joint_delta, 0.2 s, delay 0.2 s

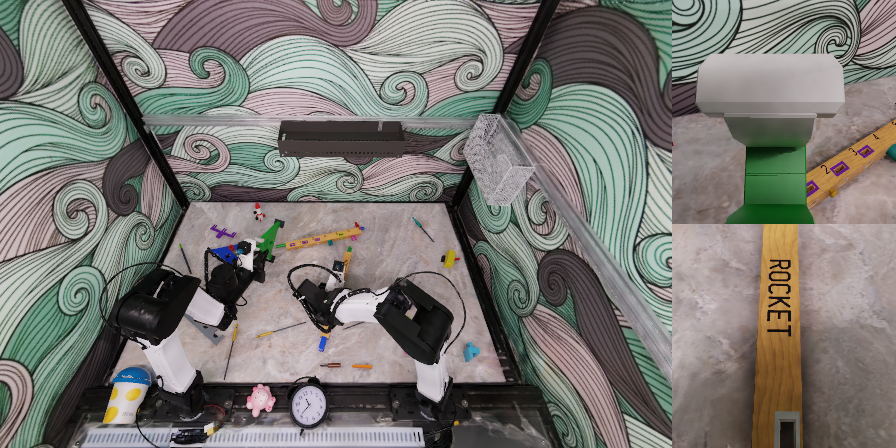R joints 55 109 57 -17 46 59, 316 -68 51, 74 -20 -64, -25 -97 2, 53. L joints -14 105 24 75 8 1, 405 170 130, 92 -39 -10, -39 -92 0, 14. Camera -134 -53 896, 65 -1 -76, 0 -100 1

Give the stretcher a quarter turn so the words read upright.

R455557512583487456499 L500499501492499500486
